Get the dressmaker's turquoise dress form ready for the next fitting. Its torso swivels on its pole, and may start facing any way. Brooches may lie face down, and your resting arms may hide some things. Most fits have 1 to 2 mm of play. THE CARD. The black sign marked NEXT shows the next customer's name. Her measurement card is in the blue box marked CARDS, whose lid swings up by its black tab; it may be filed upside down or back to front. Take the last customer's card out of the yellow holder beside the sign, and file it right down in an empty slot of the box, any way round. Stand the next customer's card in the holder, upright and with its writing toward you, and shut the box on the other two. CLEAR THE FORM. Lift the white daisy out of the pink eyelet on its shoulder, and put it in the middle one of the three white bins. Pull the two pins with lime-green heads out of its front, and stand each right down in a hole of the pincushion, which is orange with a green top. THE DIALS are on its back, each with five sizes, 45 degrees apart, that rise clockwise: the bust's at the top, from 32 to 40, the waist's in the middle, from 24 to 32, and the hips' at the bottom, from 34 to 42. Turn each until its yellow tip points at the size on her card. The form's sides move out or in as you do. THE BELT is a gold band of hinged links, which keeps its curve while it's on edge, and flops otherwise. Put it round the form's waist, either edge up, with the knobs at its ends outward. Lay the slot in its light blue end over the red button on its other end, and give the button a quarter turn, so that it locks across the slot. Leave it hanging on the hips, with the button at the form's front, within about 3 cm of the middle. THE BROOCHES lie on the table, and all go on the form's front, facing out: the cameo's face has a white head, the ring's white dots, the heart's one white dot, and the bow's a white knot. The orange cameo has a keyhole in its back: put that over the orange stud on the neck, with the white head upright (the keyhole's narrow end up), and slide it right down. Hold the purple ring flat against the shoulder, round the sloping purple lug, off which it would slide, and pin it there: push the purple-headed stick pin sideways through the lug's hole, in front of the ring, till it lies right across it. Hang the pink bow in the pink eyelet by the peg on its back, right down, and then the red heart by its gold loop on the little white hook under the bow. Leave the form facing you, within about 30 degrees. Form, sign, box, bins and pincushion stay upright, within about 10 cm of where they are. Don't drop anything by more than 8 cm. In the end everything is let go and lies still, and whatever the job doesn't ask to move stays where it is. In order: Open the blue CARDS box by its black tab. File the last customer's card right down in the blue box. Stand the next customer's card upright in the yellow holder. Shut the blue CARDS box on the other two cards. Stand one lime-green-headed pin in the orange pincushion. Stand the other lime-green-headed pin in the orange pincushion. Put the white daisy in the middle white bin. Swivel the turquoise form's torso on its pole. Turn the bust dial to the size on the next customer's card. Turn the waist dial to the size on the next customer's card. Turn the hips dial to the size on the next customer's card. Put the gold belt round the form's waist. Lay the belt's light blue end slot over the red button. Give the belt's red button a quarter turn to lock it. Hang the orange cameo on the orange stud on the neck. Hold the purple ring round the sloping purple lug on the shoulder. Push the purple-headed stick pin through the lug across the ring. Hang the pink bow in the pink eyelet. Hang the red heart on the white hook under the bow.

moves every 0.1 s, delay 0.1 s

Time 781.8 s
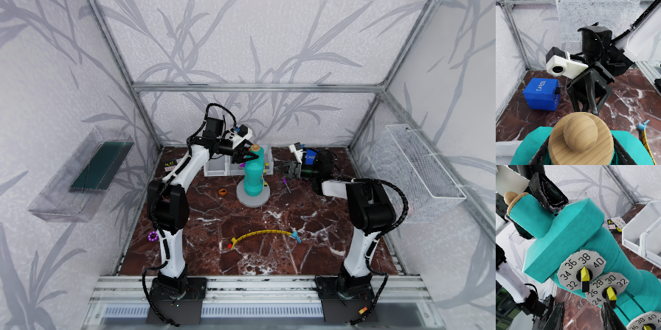C551 R530670385401500511508572569030 L512651388597525499499500400039

R494501503502498500500
R489501506503496500500
R486501508503495499500
R489501505503495499500
R491502501502497499500
R492504499
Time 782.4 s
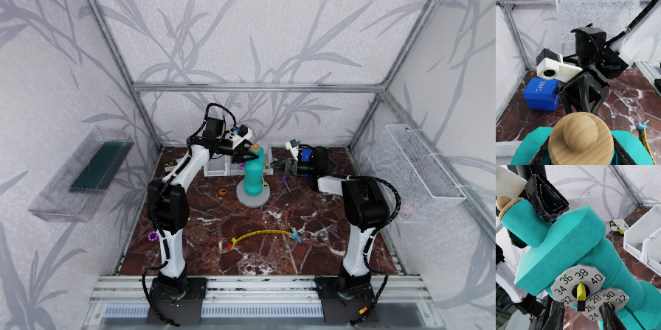C551 R526669388400499508505569572030 L512651388597525499499500400039

R492505498
R491505500
R492504501
R493503502
R496504503
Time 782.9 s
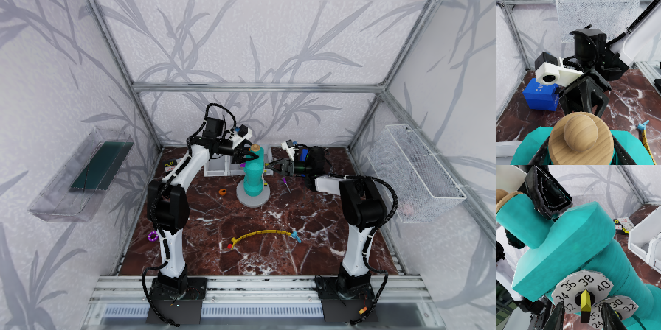C551 R522669387400499505503569572030 L512651388597525499499500400038

R499503503
R500504503
R501504503
R500504503
R500503502
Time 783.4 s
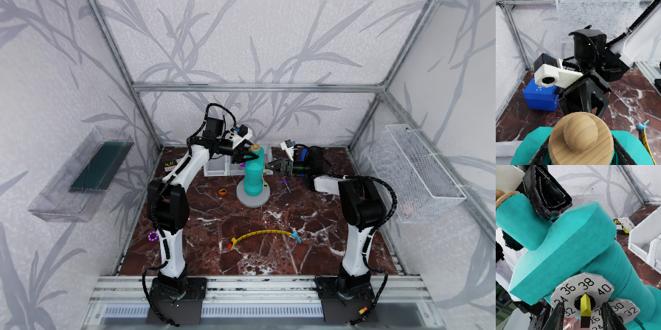C551 R522670387400500505504569572030 L512651388597525499499500400038

R501502501
R500501501
hold
hold
R500500500500500500476
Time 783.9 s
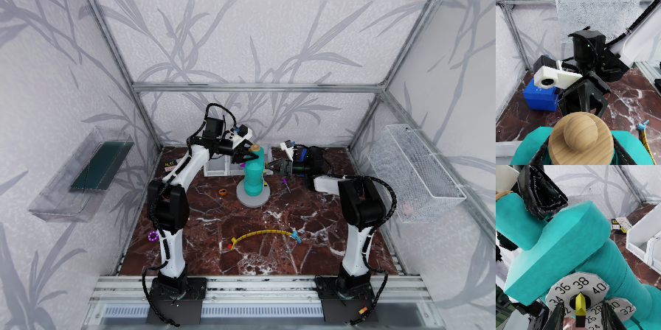C551 R522670388400500506505570572030 L512651388597525499499500400038

R500500500500500500476
R500500500500500500490
hold
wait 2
R501501501513501499500
R501501501528501499500
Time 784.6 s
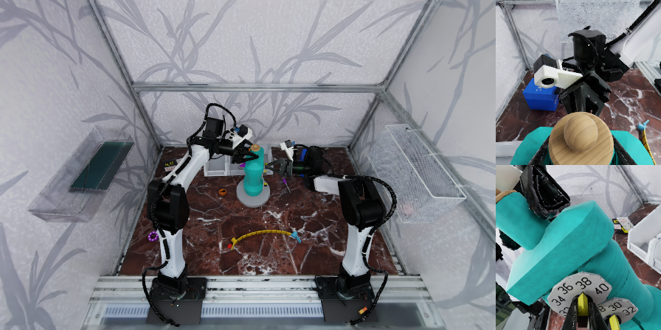C551 R522670387400500505504568573008 L512651388597525499499500400038

R501501501540501498500
R501501501547501498500
R501501501551501497500
R501501501553501497500
R501501501539501498500
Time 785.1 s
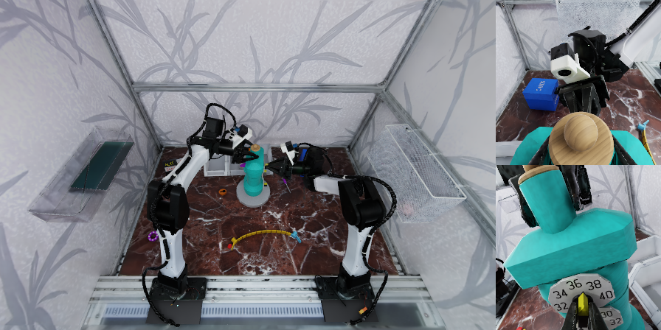C551 R522670387400500505505523597008 L512651388597525499499500400038

R501501501524501499500
R501501501513501500500
R501501501507501500500
R501501501505501500500
R501501501503501500500
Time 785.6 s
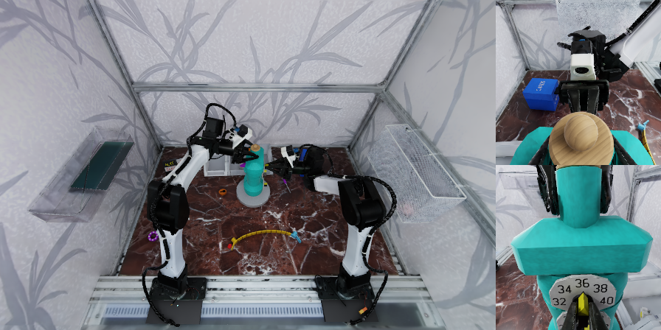C551 R522670387400500505505504600008 L512651388597525499499500400038

hold
hold
hold
R500501501500501500522
R500501501500501500522
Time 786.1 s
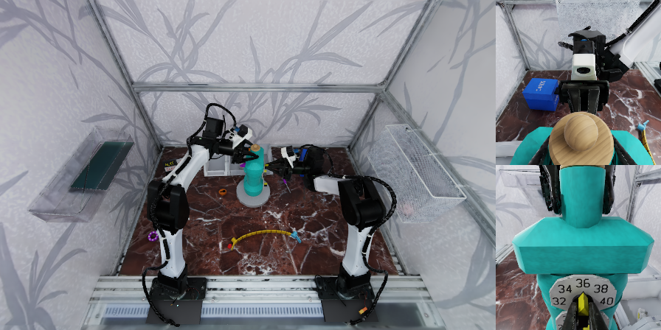C551 R522670388400500506506501600016 L512651388597525499499500400038

R500501499499500500514
R500500496
R500500495499497500500
R500500495499497500500
R514500496498498500500
R528501496497499500500
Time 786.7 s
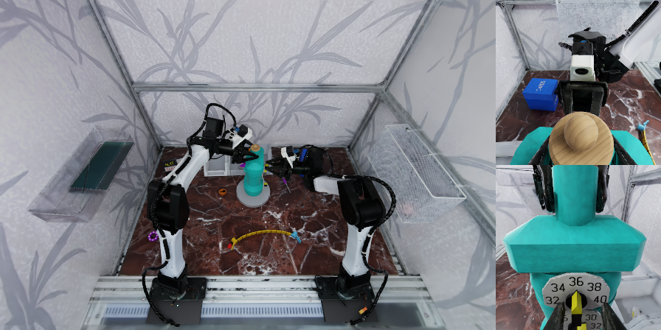C551 R522671388400500507507501600030 L512651388597525499499500400038

R531507494483499501500
R527509491470500503500
R514510486460499504500
R505511484456499505500
R495509494454499505500
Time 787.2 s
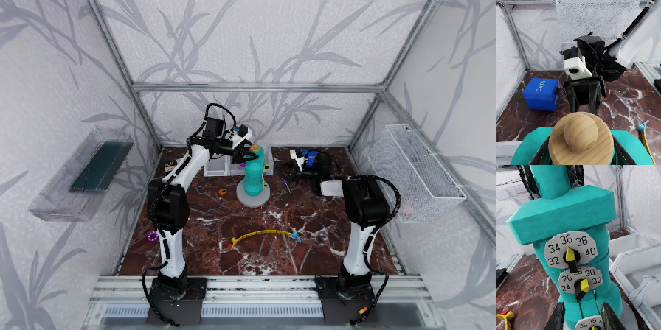C551 R532678386401501510510537593030 L512651388597525499499500400038

R488509505453499506500
R488505507465499505500
R491501506479500503500
R496493504491500502500
R498489505
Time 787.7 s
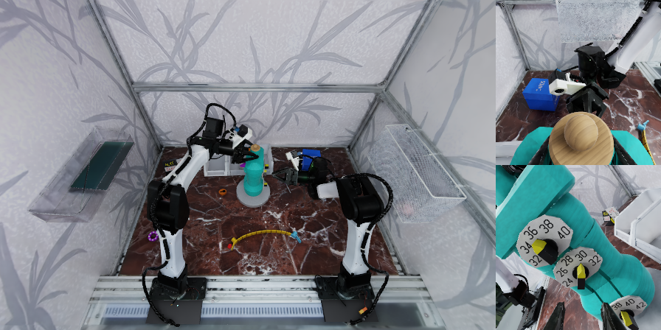C551 R530683386400501509507572569030 L512651388597525499499500400038

R498489504
R498490504
R499492503
R499495502
R499497501
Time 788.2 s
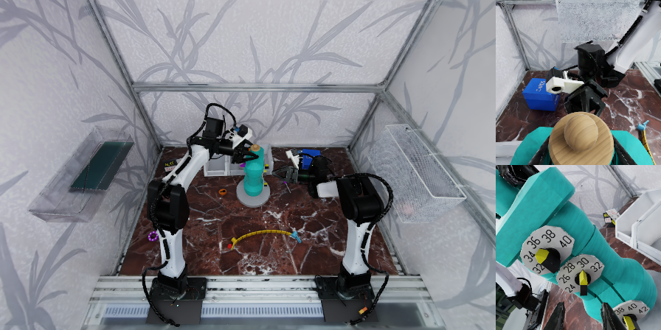C551 R530681387400500509506572569030 L512651388597525499499500400038

R499498500
hold
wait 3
R494502501502498500500
R489504502503496499500
R486507503503494499500
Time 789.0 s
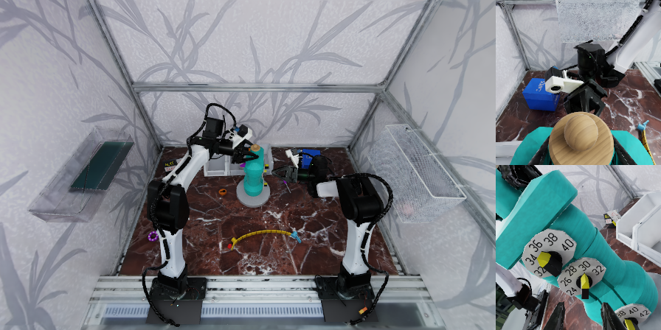C551 R528679388400499508505570571030 L512651388597525499499500400038

R488511501501495499500
R491514500498496499500
R492513498497498499500
R491510499
R491509499
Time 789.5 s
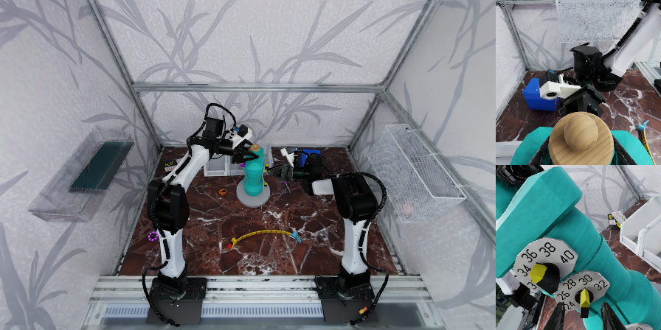C551 R524680388400499505503568573030 L512651388597525499499500400038

R491509500
R494510502
R497510502
R499510503
R500510502
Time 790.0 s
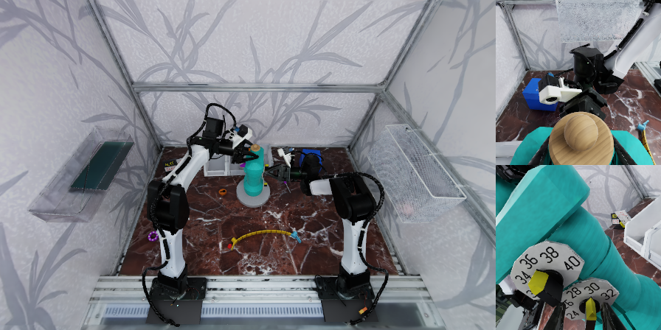C551 R521680387400499503502568573030 L512651388597525499499500400038

R500510502
R500510502
R500509501
R500506501
R500502500
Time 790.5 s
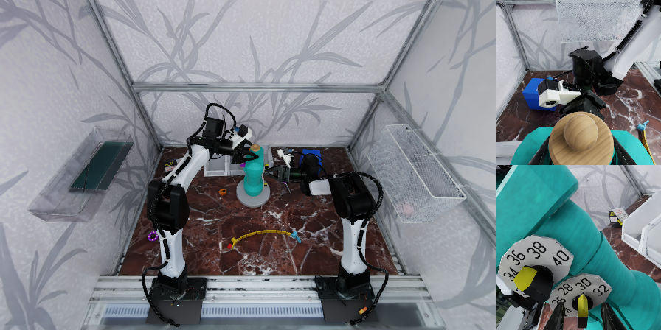C551 R521682388400500504502570572030 L512651388597525499499500400038

hold
hold
hold
R500500500501500500477
R500500500501500500477
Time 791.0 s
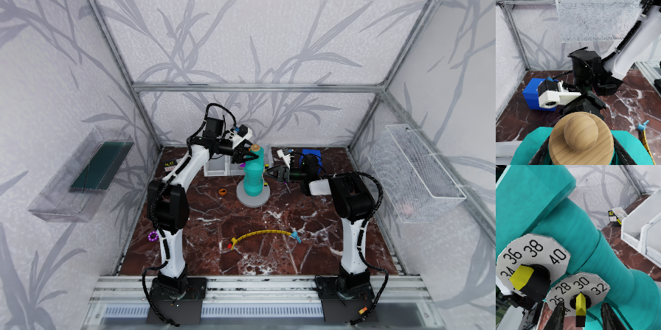C551 R521682388400500504503570572017 L512651388597525499499500400038

R500500500500500500489
hold
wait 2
R500501501514500499500
R500501501528500499500
R500501501540501499500
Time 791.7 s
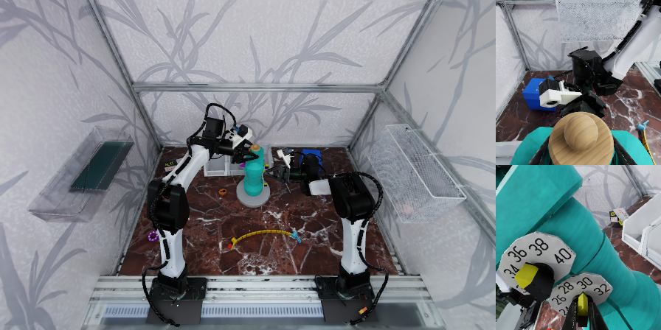C551 R521682388400500503502562579008 L512651388597525499499500400038

R500501501546501498500
R500501502549501498500
R500501502551501498500
R500501502537501499500
R500501502523501499500
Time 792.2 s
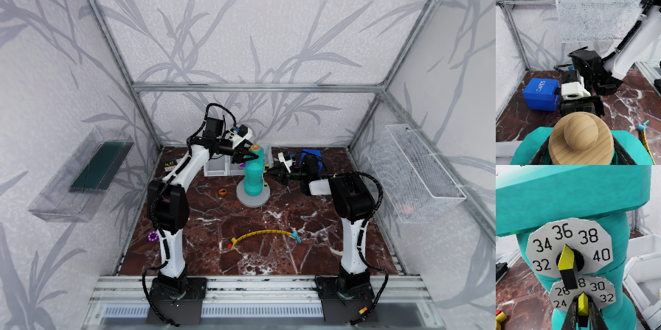C551 R521682387400500502502512599008 L512651388597525499499500400038

R500501502511501500500
R500501502506501500500
R500501502503501500500
R500501502
R500501502
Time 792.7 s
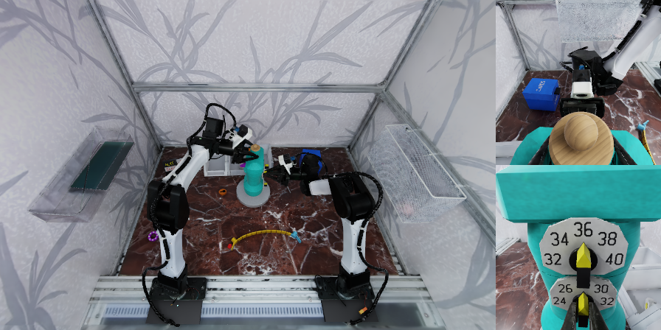C551 R521682387400500502502502600008 L512651388597525499499500400038

R500501502
R500501502500501500522
R500501502500501500522
R500501500499500500513
R500498498
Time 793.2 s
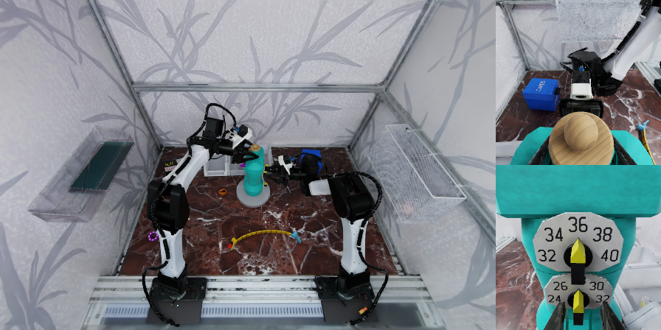C551 R521683389400500505505502600029 L512651388597525499499500400038

R500498497
R500498497
R514499497
R529500498498499500500
R530511494483500501500
R527522490469500502500
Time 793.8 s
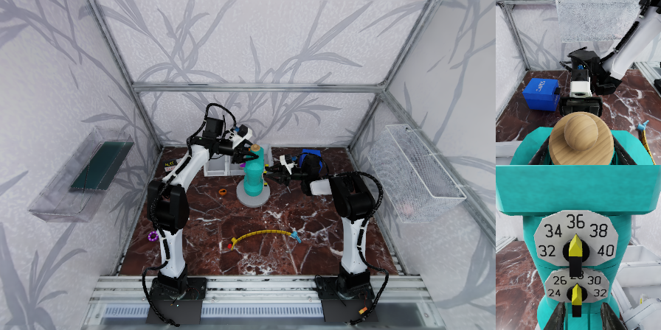C551 R526684389400500506506505600029 L512651388597525499499500400038

R515527486458499503500
R507528487453498503500
R497522493450498503500
R488516498449498503500
R489509500463499503500
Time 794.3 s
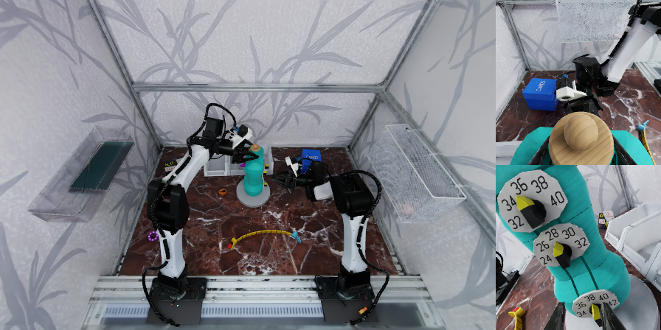C551 R529693388400500506505557582029 L512651388597525499499500400038

R491503499478499502500
R497498500490500501500
R501497501497501501500
R501497501
R501497501
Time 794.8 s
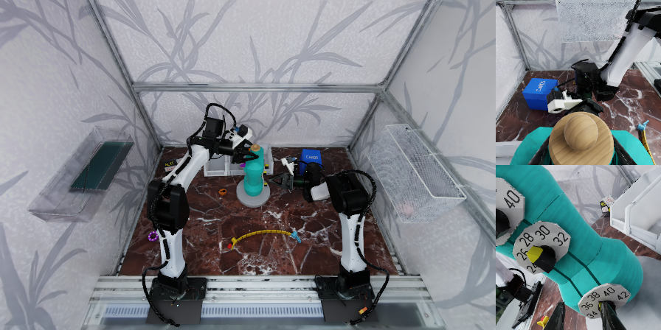C551 R527695387400500505504572569029 L512651388597525499499500400038

R501498501
hold
hold
hold
hold
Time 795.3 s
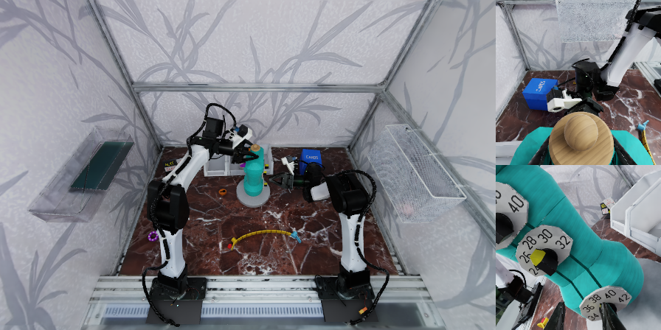C551 R527694387400500505503572569029 L512651388597525499499500400038

hold
hold
R506496497514500499500
R511492494529501498500
R513484493541501497500
R513474493549500497500
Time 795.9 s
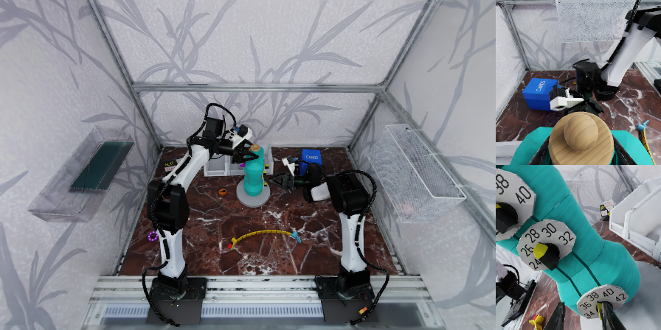C551 R529695387400500507506560580029 L512651388597525499499500400038

R502459498554499497500
R491454500555498496500
R490466500540497497500
R492477500525498498500
R496489497511498499500
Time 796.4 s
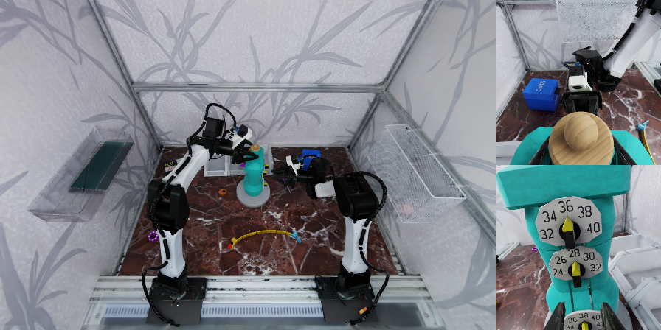C551 R529684388400499507506508599029 L512651388597525499499500400038

R498492497505499499500
R498492497503499499500
R498491497
R498490497
R499491497
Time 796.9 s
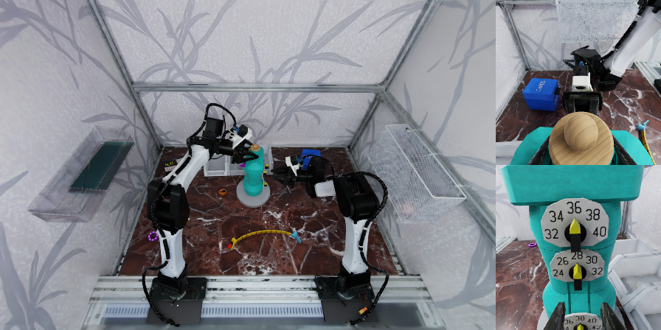C551 R528684388400500506506504600029 L512651388597525499499500400038

R499495498
hold
hold
hold
hold
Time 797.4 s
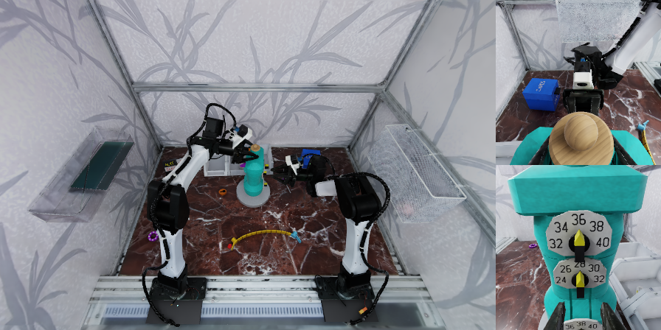C551 R528682387400500506506504600029 L512651388597525499499500400038

R495500500
R490500500500499501500
R487500500
R491500502
R493502505
R494503506
R492504506
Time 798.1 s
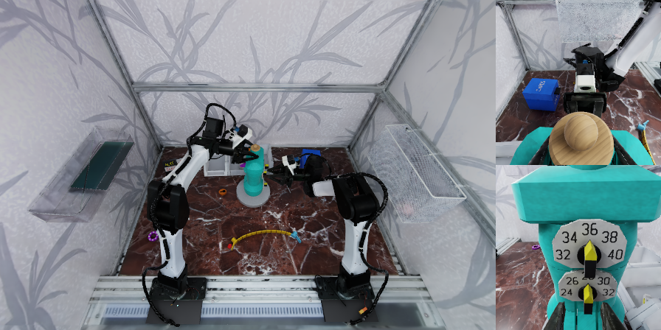C551 R524681386400500503503502600029 L512651388597525499499500400038

R491505505
R491506505
R495507505
R498508506
R500509506497501499500
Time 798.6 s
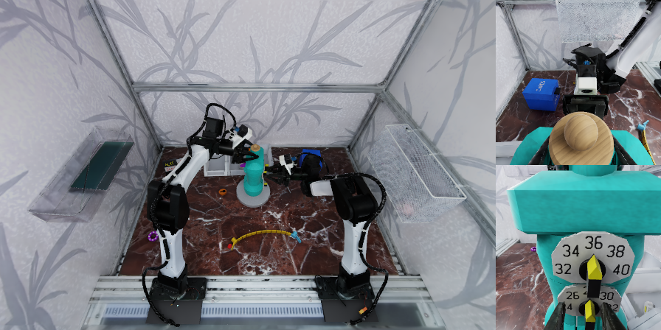C551 R521680386400499503503501600029 L512651388597525499499500400038

R500509506497501499500
R500509505
R500509505
R500509504
R500508504
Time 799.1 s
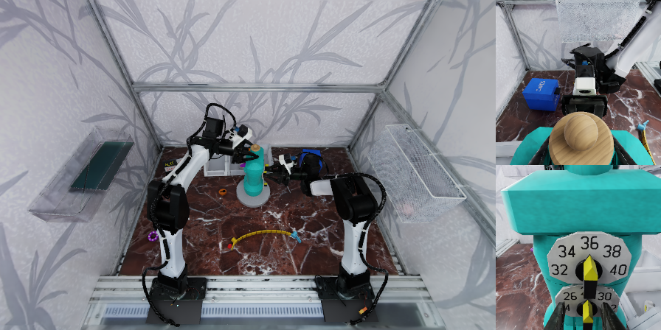C551 R521680387400500503503502600029 L512651388597525499499500400038

R501507502
R501504501
hold
hold
hold
R500500500500500500477
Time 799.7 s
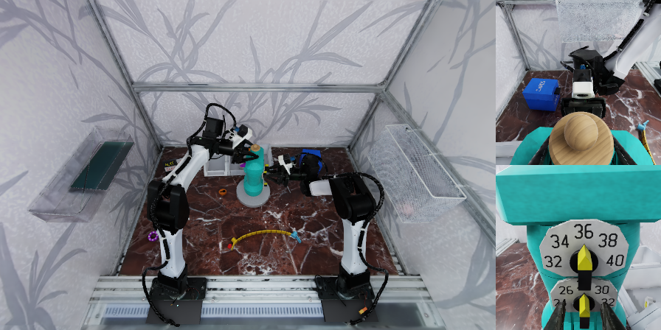C551 R521682387400500504504504600029 L512651388597525499499500400038

R500500500500500500477
R500500500500500500490
hold
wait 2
R500500499516500500500
R500500499531500499500
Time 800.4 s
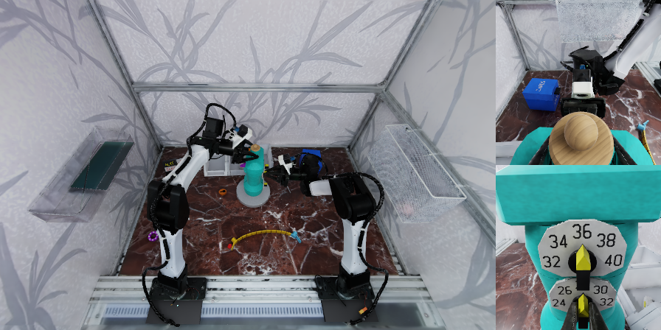C551 R521682387400500504504503600008 L512651388597525499499500400038

R500500500544500498500
R500500499551500498500
R500500499554500498500
R500500500556500498500
R500500500542500499500
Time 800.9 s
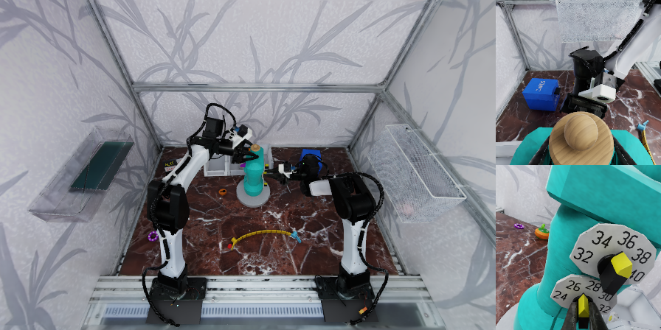C551 R521682387400501504503449586008 L512651388597525499499500400038

R500500500527500499500
R500500500514500500500
R500500500508500500500
R500500500504500500500
R500500500503500500500
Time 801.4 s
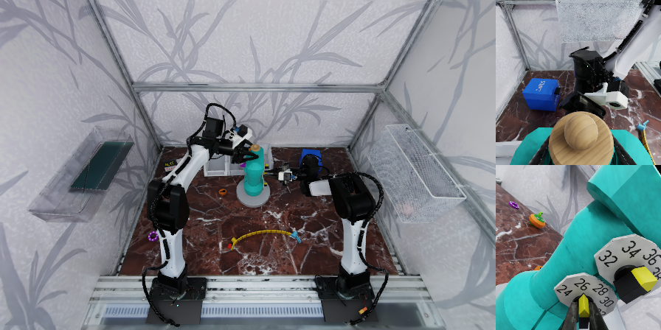C551 R521682387400500504503432573008 L512651388597525499499500400038

hold
hold
R500500500500500500522
R500500500500500500522
R500500500499500500513
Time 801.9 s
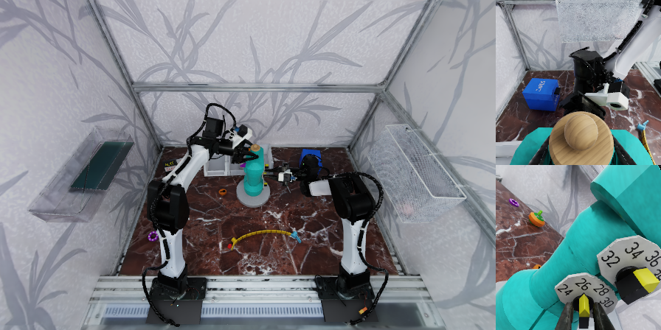C551 R521683387400500504502430571029 L512651388597525499499500400038

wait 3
R515501500498501500500
R529503500496501500500
R532521497482502501500
R530538492468501502500
R519550488457500503500
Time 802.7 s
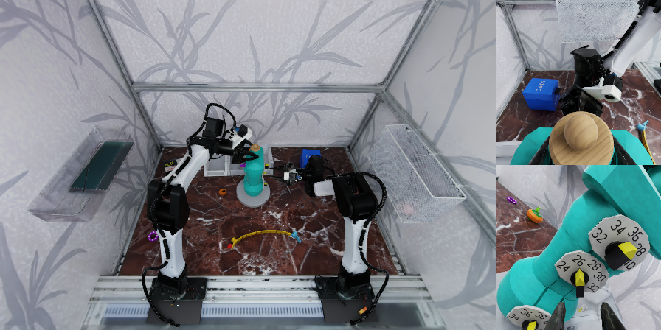C551 R530686389400500509507438578029 L512651388597525499499500400038

R513553487451499504500
R503542491450499505500
R495532496451500505500
R495517498465500504500
R497505500479500503500
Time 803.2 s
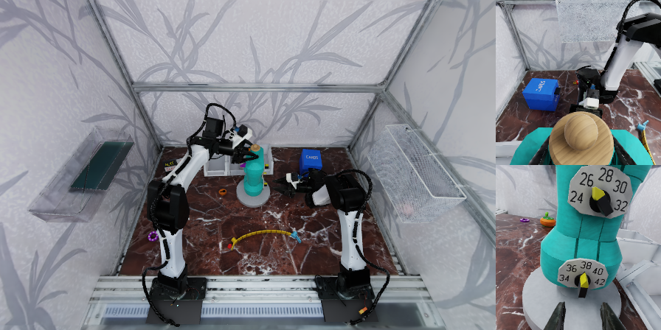C551 R532705386400501508508488599029 L512651388597525499499500400038

R497497501491500502500
R497496500496500501500
R497498499
R498499499
R498499499
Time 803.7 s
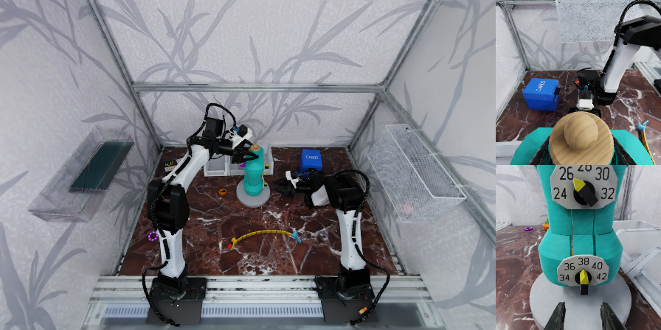C551 R531705386400500508508502600029 L512651388597525499499500400038

hold
hold
hold
hold
R494499501
R489499501500498500500
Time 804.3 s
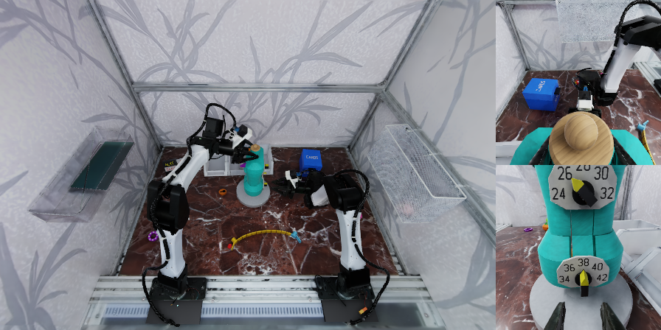C551 R531705386400500508508502600029 L512651388597525499499500400038

R487499502
R490499503
R493502505499499500500
R494503505498499499500
R492504505498498499500
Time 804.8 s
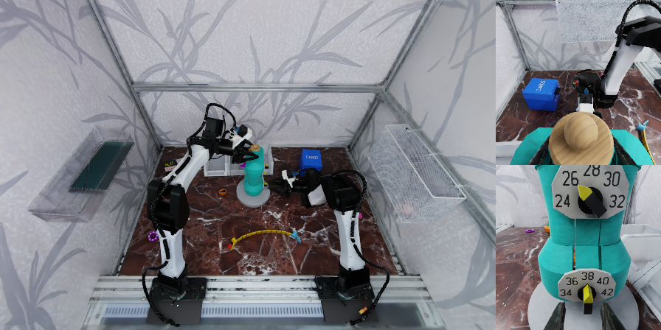C551 R527703386400499506506500600029 L512651388597525499499500400038

R491505504498498499500
R491505504
R494507503
R497508503
R499508503
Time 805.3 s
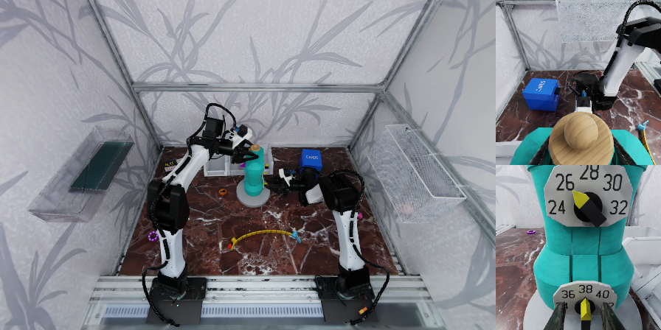C551 R524703387400499504504501600029 L512651388597525499499500400038

R500507503
R500506503
R500506502
R500505502
R500503501
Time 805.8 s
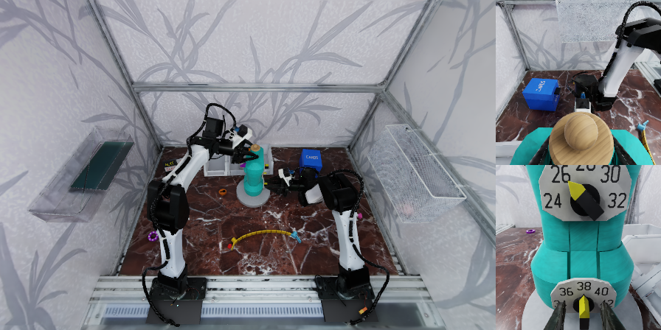C551 R523704387400500504504502600029 L512651388597524499499500400038

hold
hold
hold
hold
R501500500500499500477
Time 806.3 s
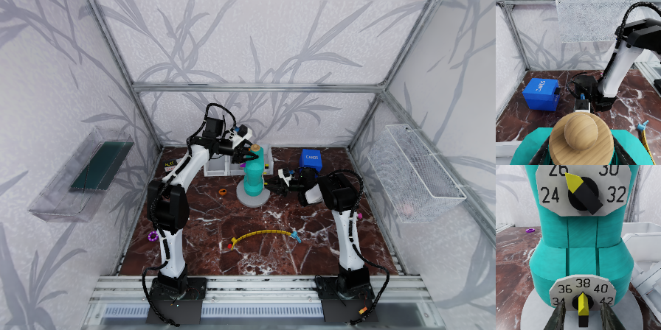C551 R523705387400500504504502600029 L512651388597524499499500400038

R501500500500499500477
R501500500500499500490
hold
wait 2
R500500500514500500500
R500500500529500499500
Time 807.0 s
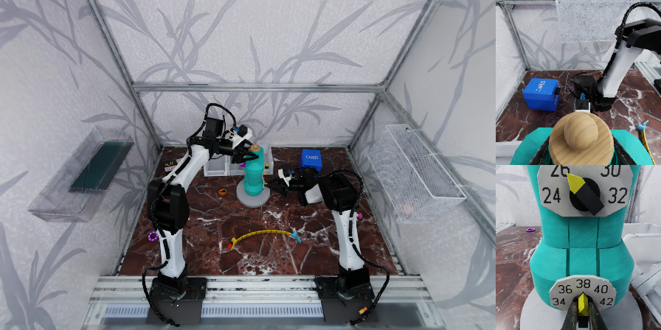C551 R523705387400500503503500600008 L512651388597524499499500400038

R500500500542500499500
R500500500550500498500
R500500500554500498500
R500500500556500498500
R500500500541500499500
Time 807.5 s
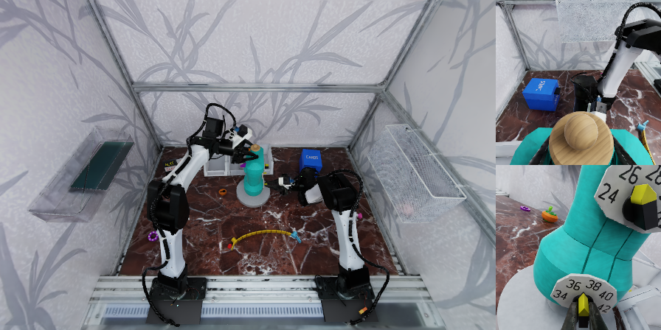C551 R523705387400500503502449586008 L512651388597524499499500400038

R500500500527500499500
R500499500515500500500
R500500500509500500500
R500499500505500500500
R500499500504500500500
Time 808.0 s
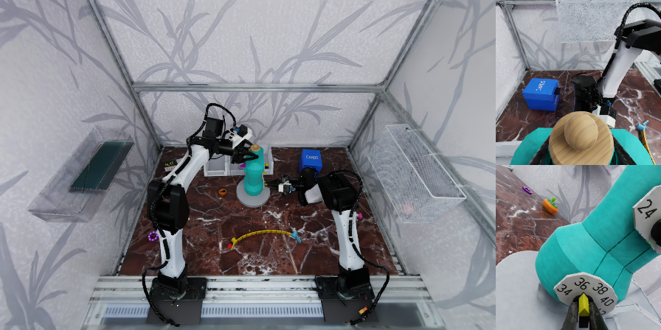C551 R523705387400500502502432574008 L512651388597524499499500400038

hold
hold
hold
R500500500500500500524
R500499500500500500524
